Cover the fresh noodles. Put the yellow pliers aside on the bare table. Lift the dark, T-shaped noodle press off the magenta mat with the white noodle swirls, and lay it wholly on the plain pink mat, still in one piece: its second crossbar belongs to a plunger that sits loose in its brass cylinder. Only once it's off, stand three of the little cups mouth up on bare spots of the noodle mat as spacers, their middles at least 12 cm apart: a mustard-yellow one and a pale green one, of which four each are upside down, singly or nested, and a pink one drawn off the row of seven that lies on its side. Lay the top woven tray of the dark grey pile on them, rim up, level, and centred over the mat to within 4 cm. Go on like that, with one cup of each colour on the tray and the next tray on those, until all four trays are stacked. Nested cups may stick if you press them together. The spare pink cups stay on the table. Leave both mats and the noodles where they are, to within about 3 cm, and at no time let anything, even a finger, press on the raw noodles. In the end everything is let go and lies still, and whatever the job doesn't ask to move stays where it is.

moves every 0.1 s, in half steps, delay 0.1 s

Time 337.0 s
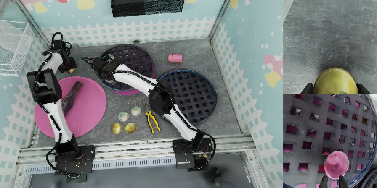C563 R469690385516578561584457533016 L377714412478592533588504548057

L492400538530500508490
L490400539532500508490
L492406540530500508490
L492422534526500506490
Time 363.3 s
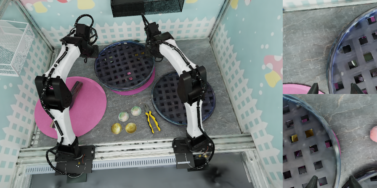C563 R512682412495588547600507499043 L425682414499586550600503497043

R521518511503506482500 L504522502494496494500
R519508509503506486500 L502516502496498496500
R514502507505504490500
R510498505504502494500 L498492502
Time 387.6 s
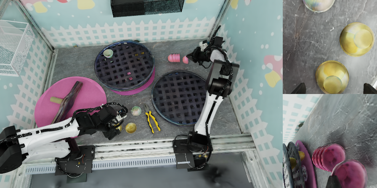C563 R565701424443566549566572479001 L460714314531593521555500417078

R404354432508474440499 L503544508500498500500
R383394421505476446499 L507526508
R375442414499480452499 L506520506500498498500
R375484410493486455499 L502512504
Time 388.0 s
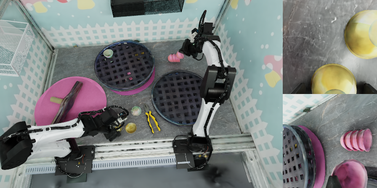C563 R545679416455576547585553496001 L460720314531593521556500417078

R377504408490490459499 L498512502
R381502413492492459499 L494512500
R383490417496492462499 L492512500
R387482419500492460499 L492512500
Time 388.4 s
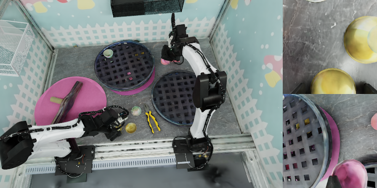C563 R520680402466585539594535506001 L461720315532592521556500417078

R389480419500494460499 L492512498498500506500
R392472431509490456499 L490512497498500506491
R393470445515486453499 L490510495496500506491
R386500461520478443499 L488512493496500506483
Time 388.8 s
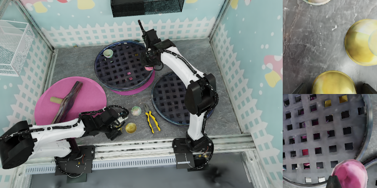C563 R495675390476588541596518519001 L462719316533592522556500417070

R382532471522470433499 L488510493496500508487
R401554480522468433499 L489510491496500508480
R427560487522468435499 L489510491496500508486
R464546496519478447499 L477516485491502511490
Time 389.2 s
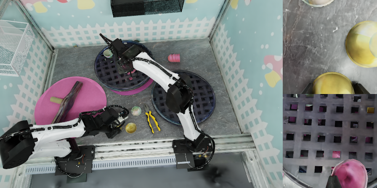C563 R471682384490588547591490539001 L462719316533592522556500417055

R482526505516484461499 L467518478489500515490
R502508508512492473499 L463498476487500517490
R512498507509496483499 L460480471487500521490
R516498505505500486499 L469440480491500515490
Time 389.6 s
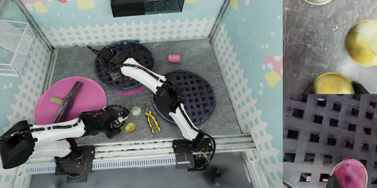C563 R468685385498586552587476543001 L460719315529594520557500417055

R514500501503500488499 L492402494498502504490
R512502499503500490499 L519386511507500490490
R512502499503498490499 L531392518511500485490
R510502499500498492499 L519434511507500490490
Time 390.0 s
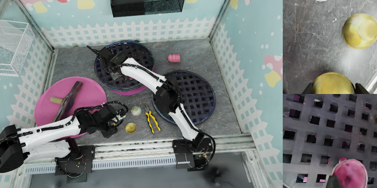C563 R469685386500585553586474543001 L459707314527594518556500417055

R506504496500498494499 L510460507504500494490
R504504496 L510470507504500492490
R502504496 L515470509507500490490
R500504496 L519468511509500489490
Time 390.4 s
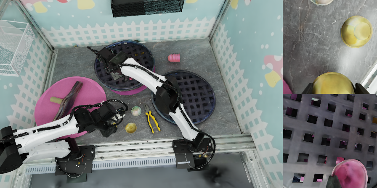C563 R469685386501585553585471543001 L458706313525595517556500417055

R500502498 L521468511509500489490
L519470511509500489490
L515476511507500490490
L508488506504500496490
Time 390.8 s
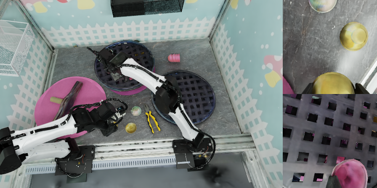C563 R469685386502585553585471544001 L459703314529594519557500418055

L506496504
L504498502
hold
hold
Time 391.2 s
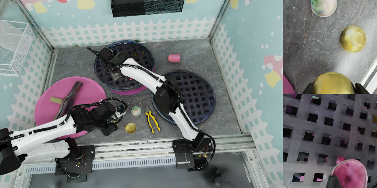C563 R469686386502585553585471544001 L460702315530593521557500418055

hold
R498510502
R494522504500502500499
R494528502
R494528504
R496528502500502500499
R496520502
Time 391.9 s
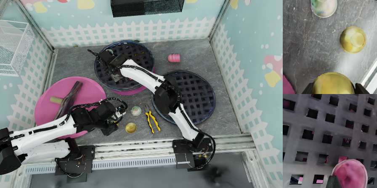C563 R470690385504586552584470544001 L460702315530593521557500418055

R494508504
R494508504
R494502504502502502516
R494498504502502502516
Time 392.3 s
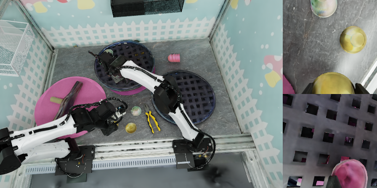C563 R470691385504586552584470544004 L460702315530593521557500418055

R500502500500502500512
R506504494498502496500
R496484496500500500500
R488462497502500506500
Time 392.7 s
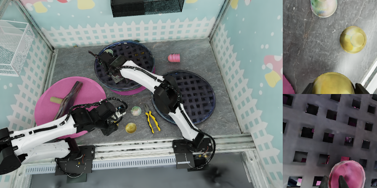C563 R470691385504586551584469544016 L460702315529593521557500418055

R492432503507498518500 L510496507502498494490
R502414506510496529500 L519490513505496488490
R558438496504496528500 L546472537514488471490
R603446488502496532500 L567458558521482455490
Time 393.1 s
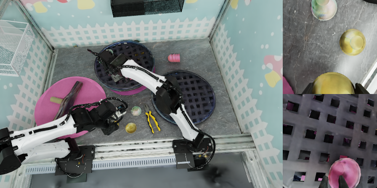C563 R471686383499585552585473546016 L462701317533592523558500418055

R637462492502498534500 L587440584528472436490
R636472500504496538500 L598430598533468424490
R626484500506496538500 L601430612531464420490
R620492497506494536500 L607428623529464418490
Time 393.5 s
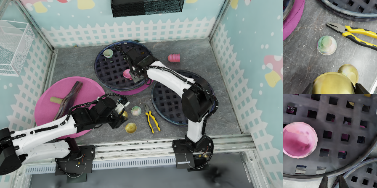C563 R497685380493587550589483542016 L474694327553576538565492425055

R606492501506496532500 L614410633531466412490
R592488502508496531500 L616388639534468406490
R558486500504496528500 L606382629536470398490
R535490492500496526500 L595376618537470392490
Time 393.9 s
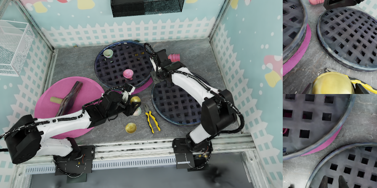C563 R522688378485586549593495537016 L493688347568546557572473436055

R497486486490496535506 L563408582532474402490
R473486476481498545506 L533438550525478413490
R464480468468506560517 L510462525520486433490
R466476460456514569514 L497484510513490453490
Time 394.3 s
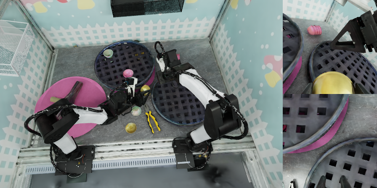C563 R522688377475586544593509536025 L502685358572517567567455440055

R469470458445520579523 L494482500510494469490
R467462458439524584516 L492476496507498478490
R462460460435524586523 L490478495507498486490
R462462460430524588516 L488490495504498492490
